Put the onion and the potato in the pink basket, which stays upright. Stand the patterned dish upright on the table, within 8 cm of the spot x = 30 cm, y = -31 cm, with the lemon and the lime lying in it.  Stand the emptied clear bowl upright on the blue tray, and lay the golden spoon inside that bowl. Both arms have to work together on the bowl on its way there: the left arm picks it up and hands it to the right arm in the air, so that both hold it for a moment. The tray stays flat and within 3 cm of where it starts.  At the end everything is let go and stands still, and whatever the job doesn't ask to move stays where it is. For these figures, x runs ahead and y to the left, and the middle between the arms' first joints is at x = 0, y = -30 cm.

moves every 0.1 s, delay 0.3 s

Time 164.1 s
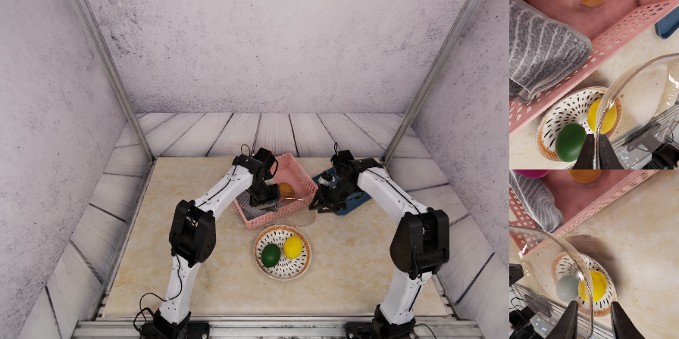C548 R554692373453588501588547492030 L520693373547588496588453495002

R498501499500499500494
R499500500500500500494
R500500500500500500494
R500500500500500500494
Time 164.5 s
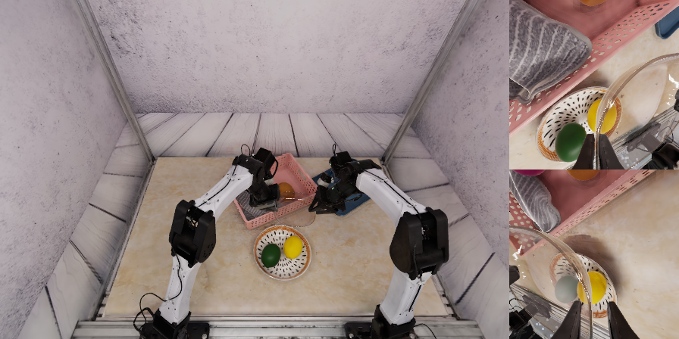C548 R553693372453588501588547492023 L520693373547588496588453495002

R500500500500500500494
R500500500500500500494
R500500500500500500495
R500500500500500500495
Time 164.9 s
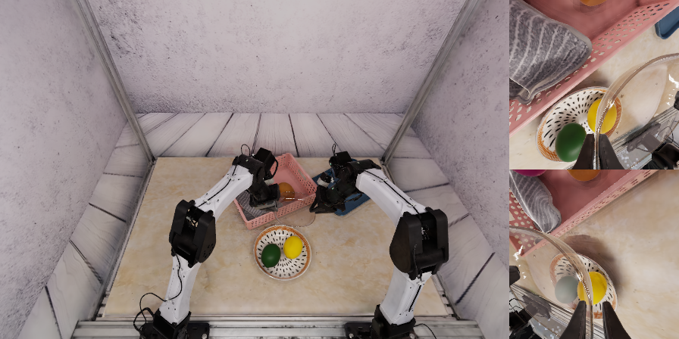C548 R553693372453588501588547492014 L520693373547588496588453495002

R502500499500500500495
R503501499
R503501499
R503501498
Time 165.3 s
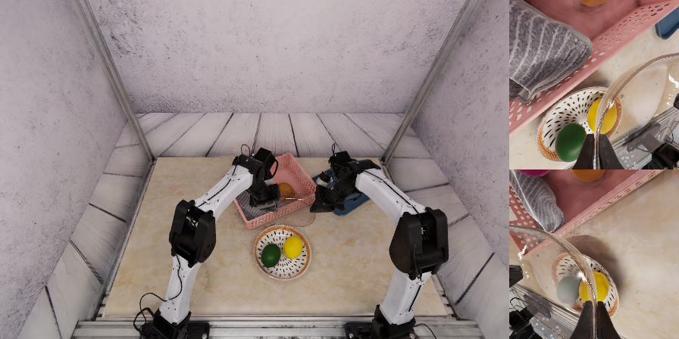C548 R552693373452588501588548494003 L520693373547588496588453495002

R502501498
R502501498499501499507
R502500499
R502500499
hold
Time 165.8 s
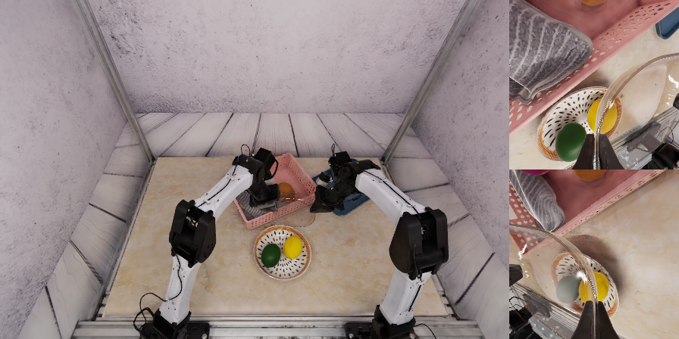C548 R552693372452588501588548494002 L519693373546588496588453496002

L500499500501501500526
L500499500501501500526
R499497501 L500500500500500500515
R496495501501499503500
R496495502502498503500
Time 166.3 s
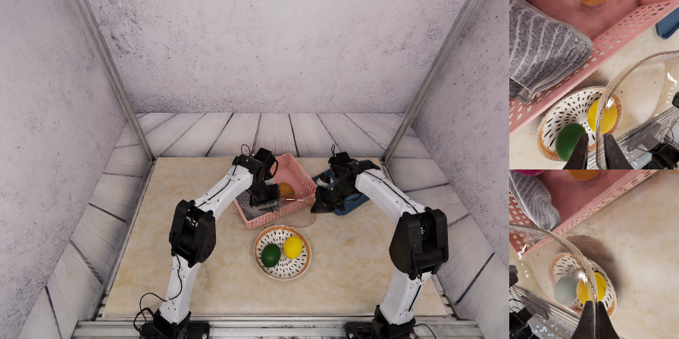C548 R553694372454589501589545492002 L519693373546588496588453495020

R496495502501498503500
R496495502501498503500 L495490500
R496495502502499503500 L489480501
R497495502 L473472494
R498496502 L456470487
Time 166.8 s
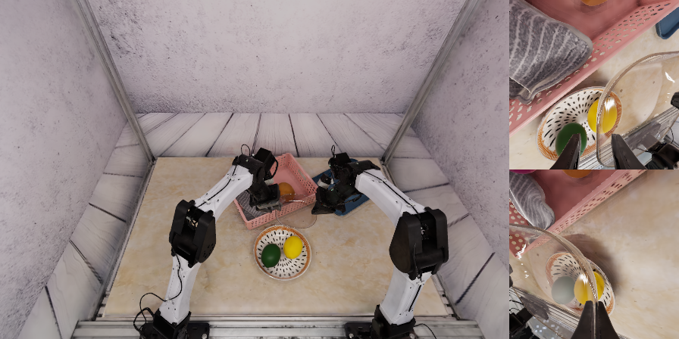C548 R553694372455589500589545491002 L519693373547588496588453495028

R505488506502501501500 L438477475497501502500
R512481509502504500500 L430487466496502502500
R532472513501509500500 L436498463495503503500
R548470513499512499500 L446503467495504502500
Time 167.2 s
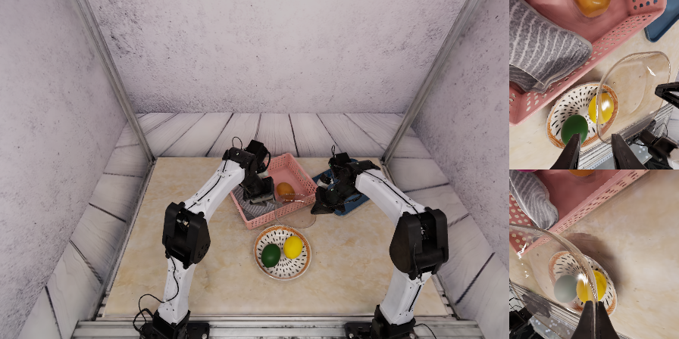C548 R553694372453588500588546492002 L512682373548588500587452495028

R565477509497514499500 L463506475496504501500
R572487505496515499500 L474507479495504501500
R573500502494514499500 L486509485495504501500
R571506503494513500500 L494509489495503501500
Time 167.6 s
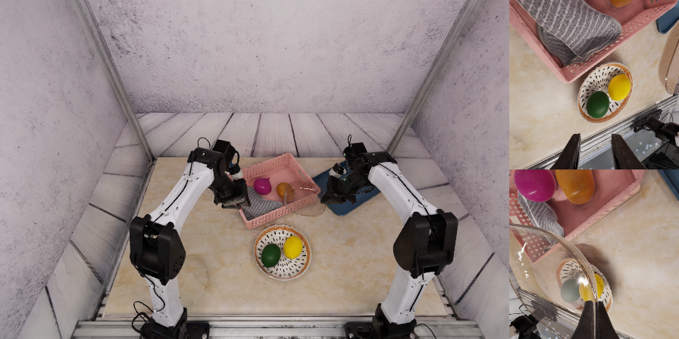C548 R564684378453588510586548485002 L491677365548588502588453496028

R559507515495512500500 L497510490495502501500
R549508525496512500500 L498510491494502501500
R527511538497511500500 L498510491494501501500
R510514545496511501500 L498509492495501500500
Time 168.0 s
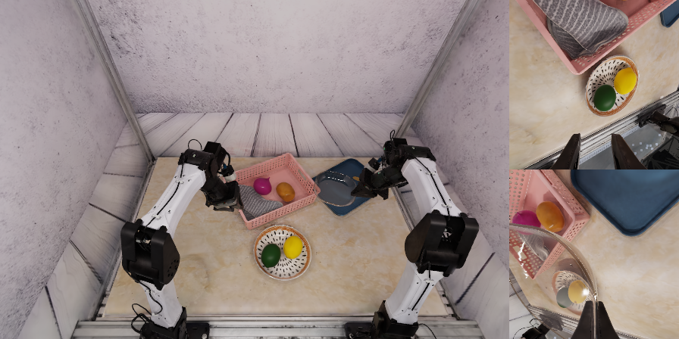C548 R590680382456588518582548468002 L487676363547588501588453494028

R503533544495514501500 L498509493495501500500
R502550540494517501500 L498506495497500500500
R505569529494518501500 L499502498
R511580525496519499500
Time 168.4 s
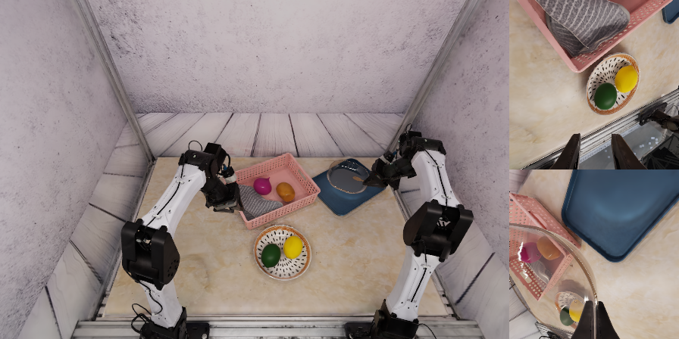C548 R601682398458587525577549458002 L487678361547588498588453494028

R514580521498518498500
R516572522501516497500
R515555522503513496500
R513544519504510496500
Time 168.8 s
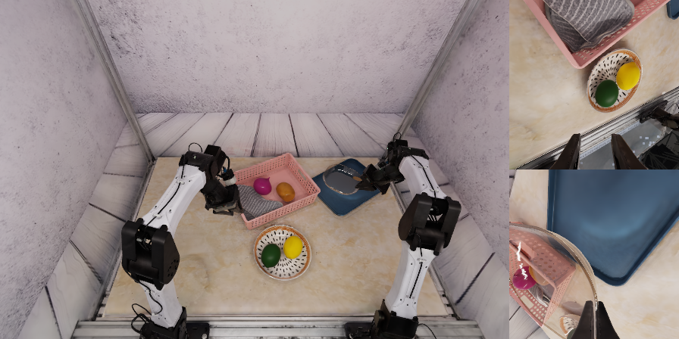C548 R601700402459588524569547445002 L487678361547588497588453494028

R510534514503507497500
R508530509501505497500
R507528505500504498500
R505528501499503498500
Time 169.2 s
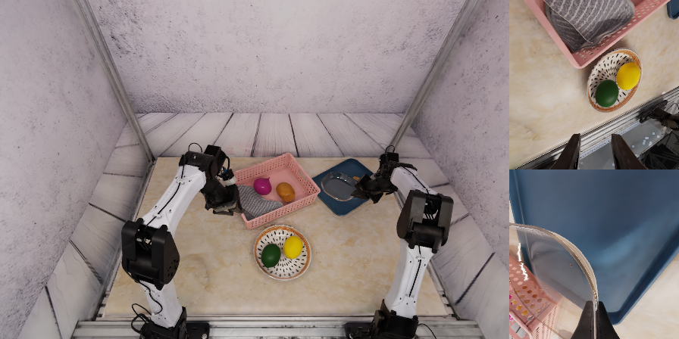C548 R603715406463588529563547439002 L486679360547588497588453494028

R504525499498503498500
R504521498497503498500
R504518499497503498500
R504517498497503498500
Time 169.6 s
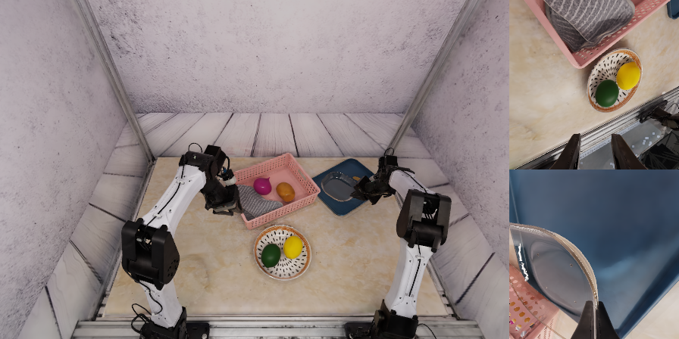C548 R604719408464587532563549439002 L486679360547588497588453494028

R503517497497503498500
R503517497497502498500
R503515497497502499500
R502510498
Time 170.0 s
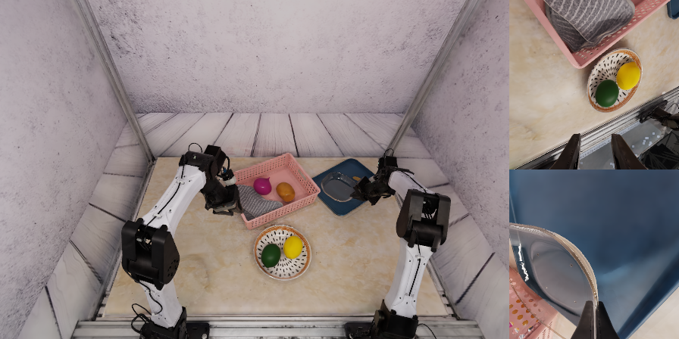C548 R605720408464587533563549439002 L486679360547588497588453494028

R501504499
hold
hold
R500501498
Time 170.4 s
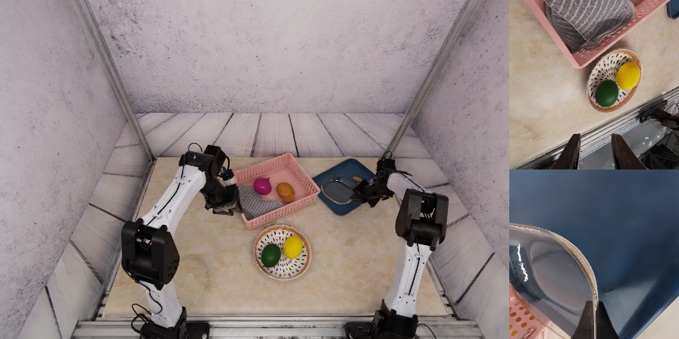C548 R605723408465588532562547437002 L486678360547588497588453494028

R500501498
R500501498
R500501498
R500501498
R500501498
R500501498
R500501498
R499501498
R500501498
R500501498
R500501498
R500500498
R500501498
R500500498499500500518
R500501498499500500518
R500499500500500499511
R500497504
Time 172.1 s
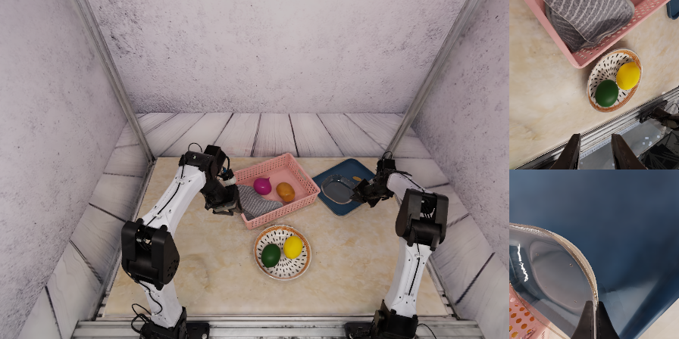C548 R605724407465588531562547437009 L486678360547588497588453494028

R500496505
R500496505
R504485503503498499500
R509475500505496498500
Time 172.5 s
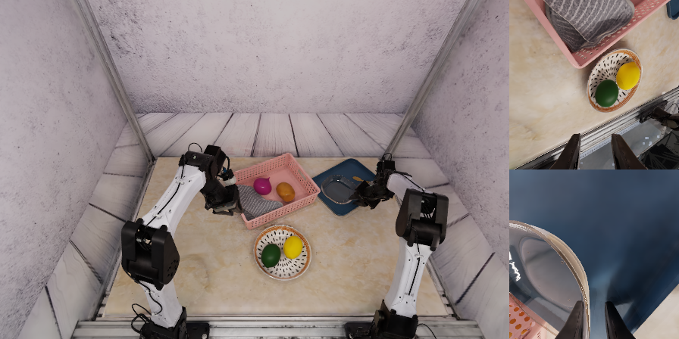C548 R605725406466589530562545436020 L486678360547588497588453494028

R516466506511487493508
R522456514518478488508
R524451523525471485505
R523453527528466482500
R519460527529464481500
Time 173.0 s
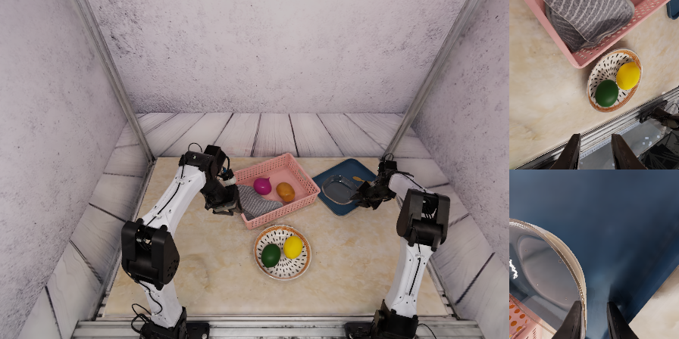C548 R608724405466589529566545440025 L486678360547588497588453494028

R517466528529462481500
R517474530530461482500
R518480533531461482500
R518493533530461482500
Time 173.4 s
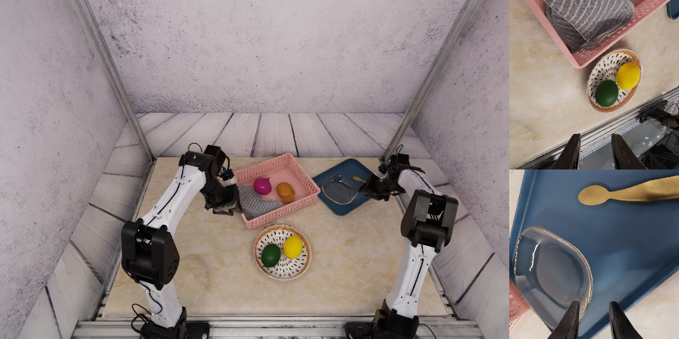C548 R616716411470587539586543471028 L486678360547588497588453494028

R516502531528461482500
R514506530528461482500
R514504531529462482500
R512501528527465483500
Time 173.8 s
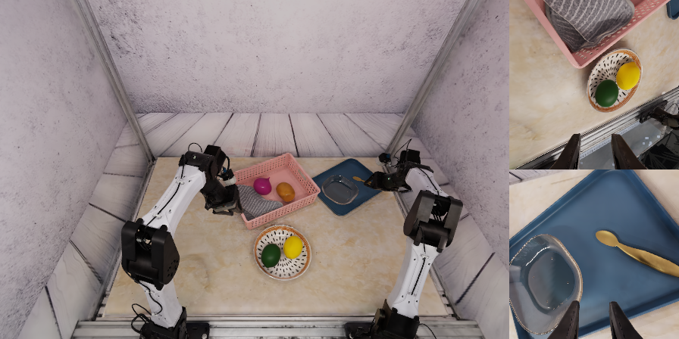C548 R623712419468581549595530512028 L486678360547588497588453494028

R510499526526468485500
R505497520521474489500
R502496515517479492500
R498494510512486496500
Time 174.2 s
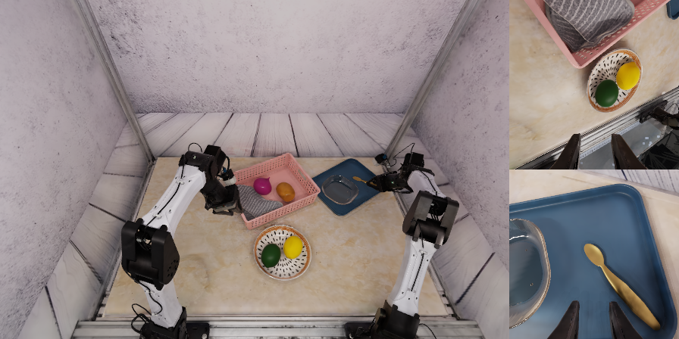C548 R629717426464575555588508547028 L486678360547588497588453494028

R496493507508491499500
R495494504505494501500
R496494504504496501500
R496495504503496502500
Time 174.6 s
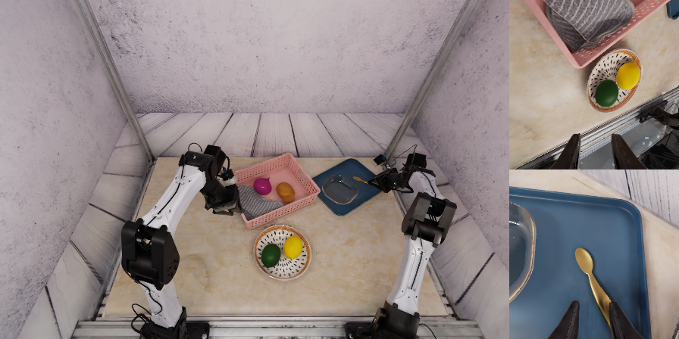C548 R631718429461571558579494561028 L486678360547588497588453494028

R496496504503497502500
R496497503502497502500
R497499500
hold
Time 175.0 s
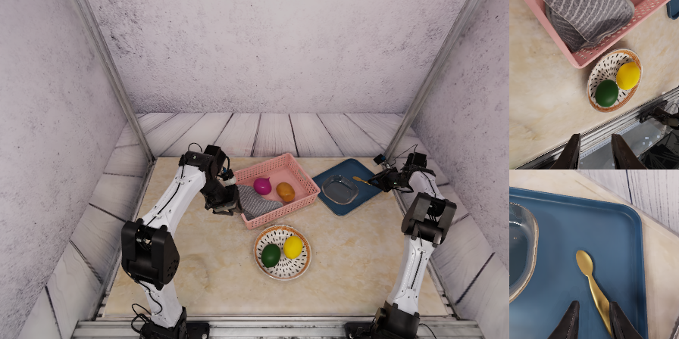C548 R631717430459570559577492563028 L486678360547588497588453494028

hold
hold
hold
hold
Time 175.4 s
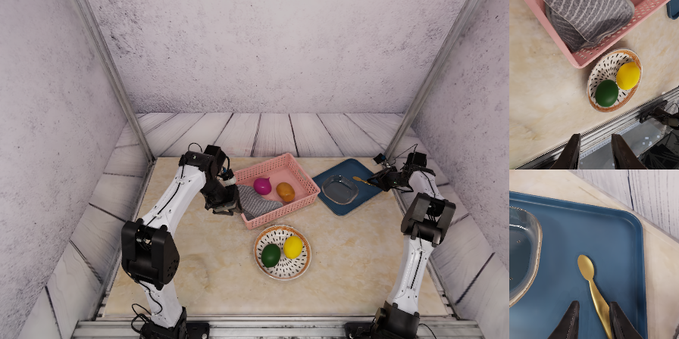C548 R630717430457569559576492565028 L486678360547588497588453494028

R501507503
R501514506
R499519507
R498521508
R498517508
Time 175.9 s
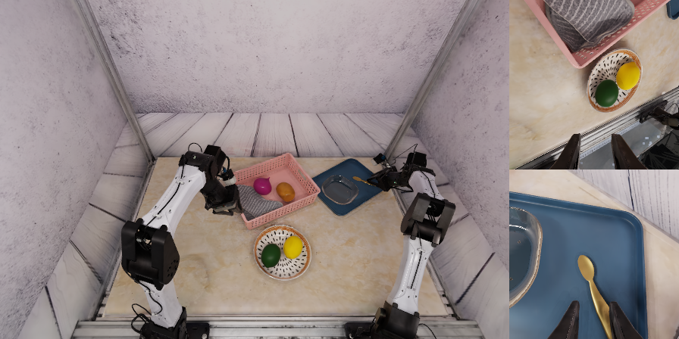C548 R630717431457569559576492565028 L486678360547588497588453494028

R498513510
R498509510503500498500
R497509508503500498500
R497507506
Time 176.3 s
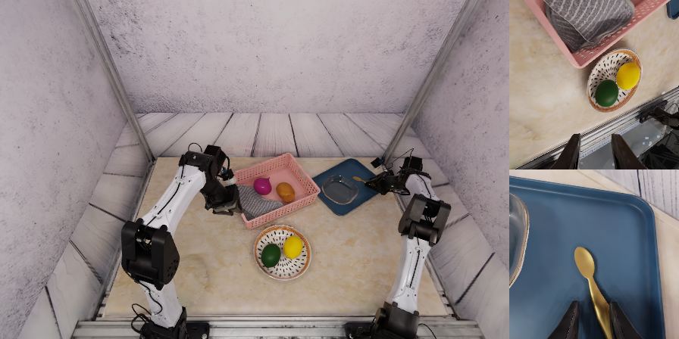C548 R630725431456569557576494565028 L486678360547588497588453494028

R496508504
R495508502499500500495
R495508501499500500495
R495508501499500500495
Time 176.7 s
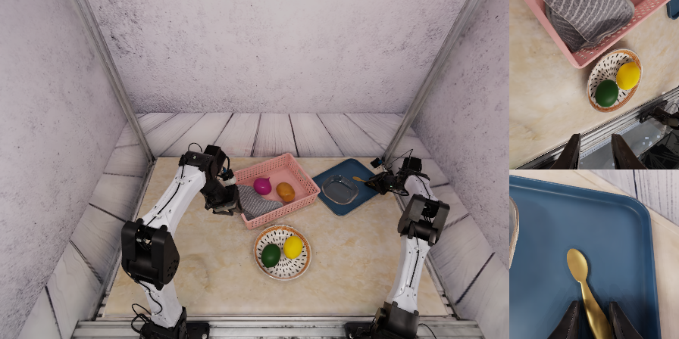C548 R631726433457568559575491565028 L486678360547588497588453494028

R496508501499501499495
R496508501498501499495
R497508499498501499495
R499508498497501500495
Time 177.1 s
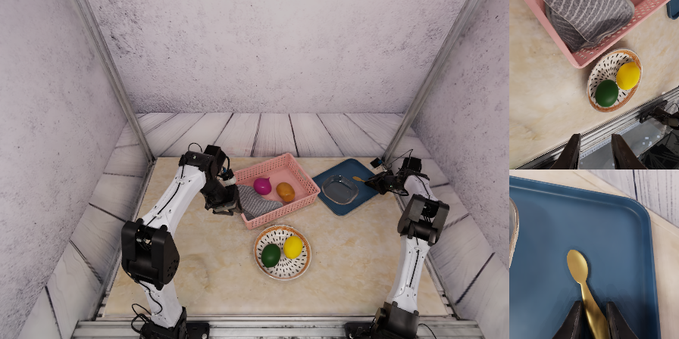C548 R630726434456567560575491565022 L486678360547588497588453494028

R500507497497501500495
R501507496497501500495
R501507496497501500495
R501507496497501500495
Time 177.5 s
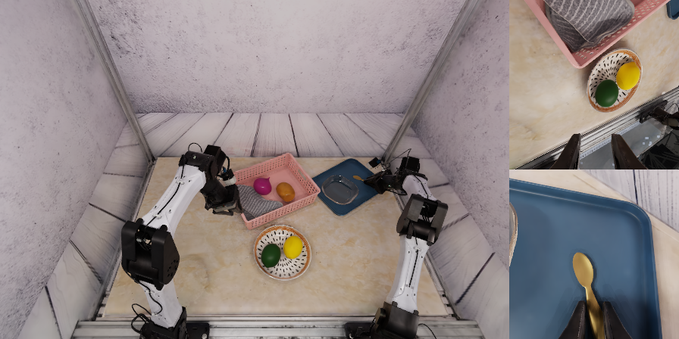C548 R629726435456567560575490565015 L486678360547588497588453494028

R501507495497501500508
R501507495497501500500
R500507495497501500500
R500507495497501501500
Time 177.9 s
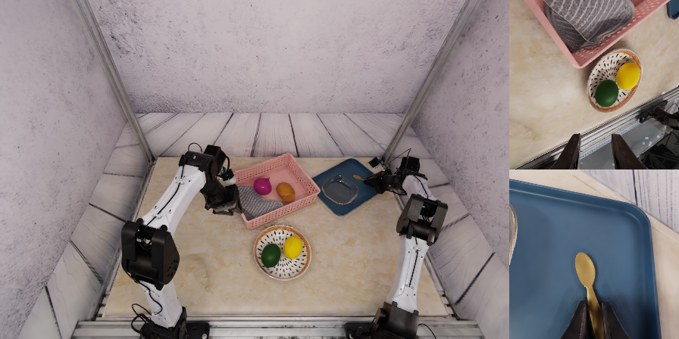C548 R629726435457567561575489565014 L486678360547588497588453494028

R500507495497501501500
R500507495497501500500
R500507495497501500500
R500507495496501500500
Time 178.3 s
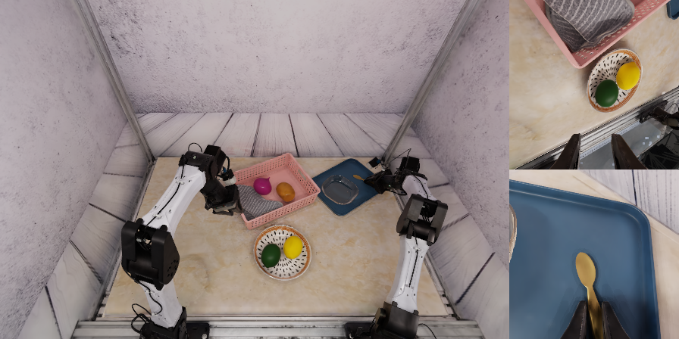C548 R629725435456566561575489565014 L486678360547588497588453494028

R500507495496501500500
R501506495497501500500
R499500499497501500500
R497494503496501500500
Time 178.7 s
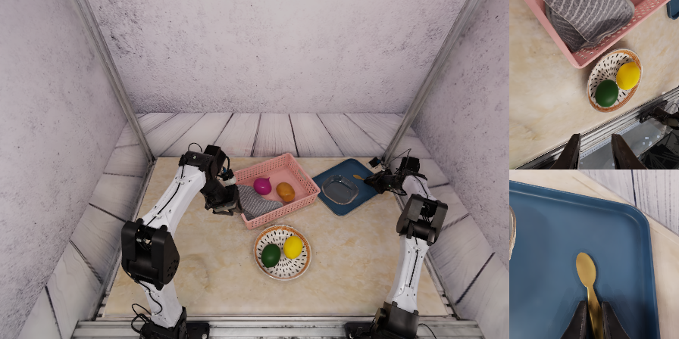C548 R629725435456566561575489565014 L486678360547588497588453494028

R492476499497499500500
R487460494498496500500
R470441483500488501500
R455422475502481500500
R442416472505475500500
R436414474510471500500
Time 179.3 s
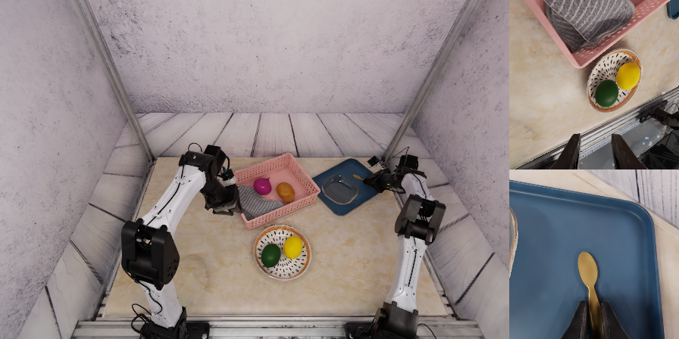C548 R627725434456570557575494566013 L486678360547588497588453494028

R436441477512470502500
R437471478512471503500
R447494482510475504500
R456500489511479503508
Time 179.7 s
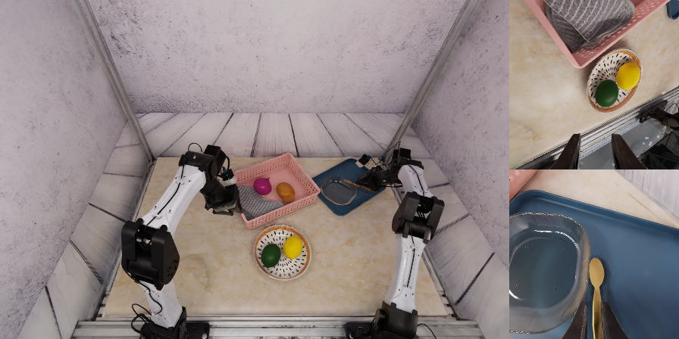C548 R609713424445573540557498582013 L486678360547588497588453494028

R474489502514485503500
R486487508514491503500
R495486511514495504500
R497490510512496504500
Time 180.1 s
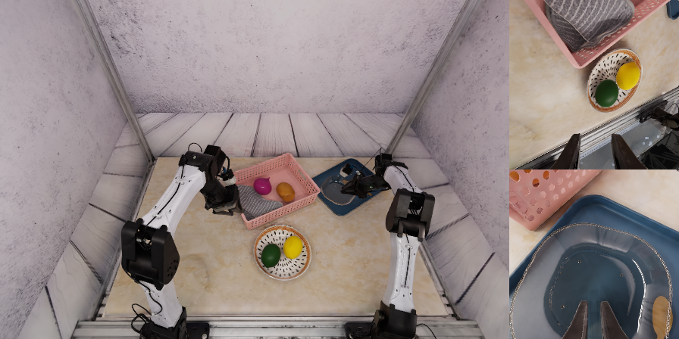C548 R595722416437574525540502592011 L486678360547588497588453494028

R498486510511497504500
R498480512511497504500
R498479511510498505500
R498479509509498505500
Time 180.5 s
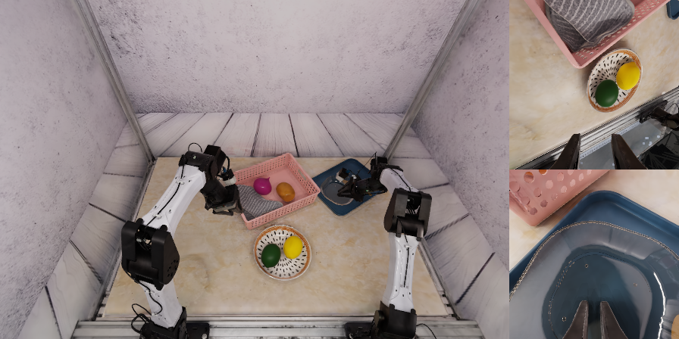C548 R593725416437573525536499593011 L486678360547588497588453494028

R498479509509498505500
R498479509509498505500
R497481508508498504500
R498483506506498503500
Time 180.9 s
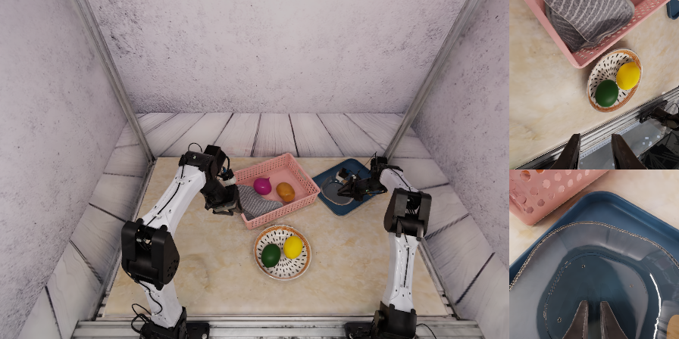C548 R593725417436572526535497594011 L486678360547588497588453494028

R500486504505499501500
R501488504503500500500
R502489503
R502490503
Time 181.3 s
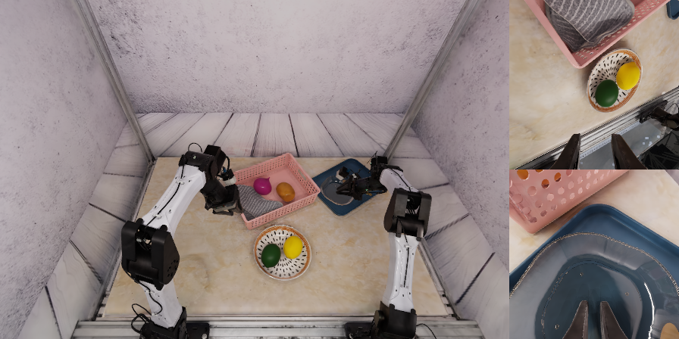C548 R592723418433569528533494594011 L486678360547588497588453494028

R502490503
R502490503
R502491503
R502494502
R501498501
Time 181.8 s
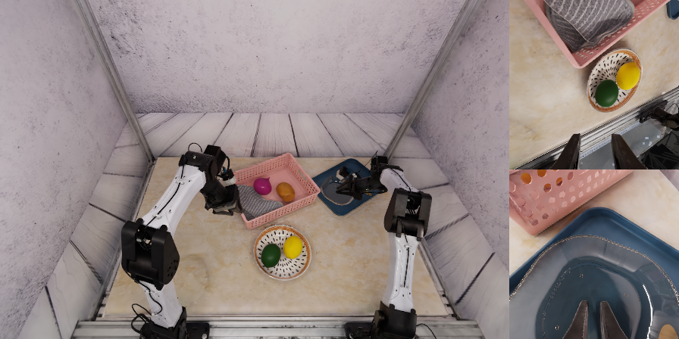C548 R592722418433568529533493594011 L486678360547588497588453494028

R500502499
R500504499
R500504499
R500503499
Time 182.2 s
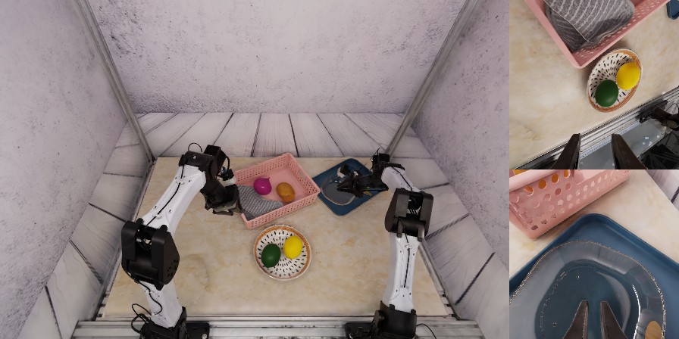C548 R592720419433568530533491594011 L486678360547588497588453494028

R500503499
R500503499499500500508
R500503499
R500503499
R500503499
R500503499
R502493499499501500519
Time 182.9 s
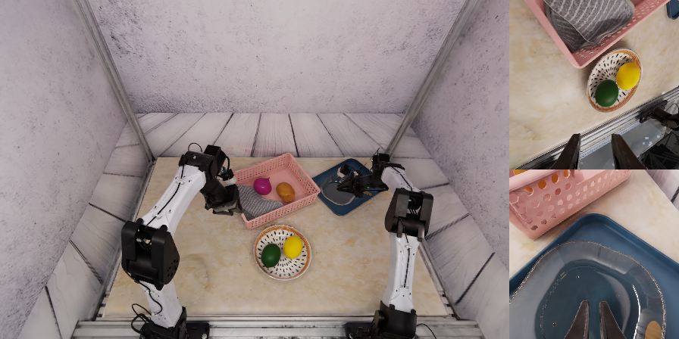C548 R592720419433568530533491594010 L486678360547588497588453494028

R504482499499501500519
R520471500497506499510
R535463500495511499500
R554475497492517498500
R566490493489520498500
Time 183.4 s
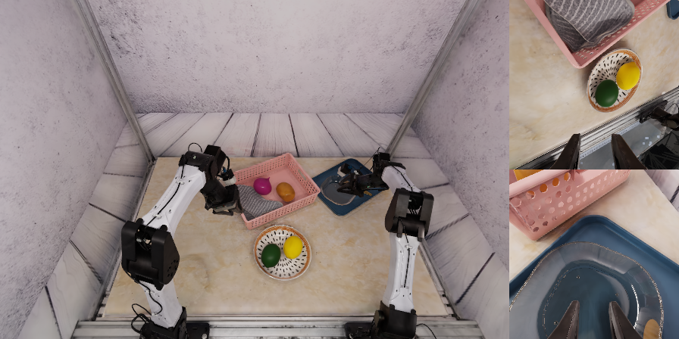C548 R593717419433568530534492594028 L486678360547588497588453494028

R559514492487519499500
R548529495487517500500
R528542497487512501500
R514548497488508502500
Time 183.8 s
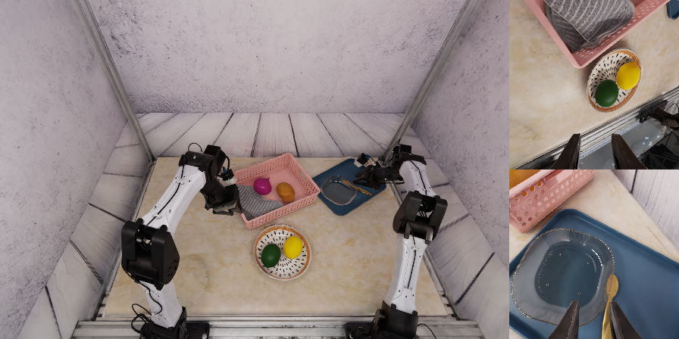C548 R614705421443571541552492585028 L486678360547588497588453494028

R503537498491504502500
R501524499494502501500
R499520499496501501500
R500519499497501501500
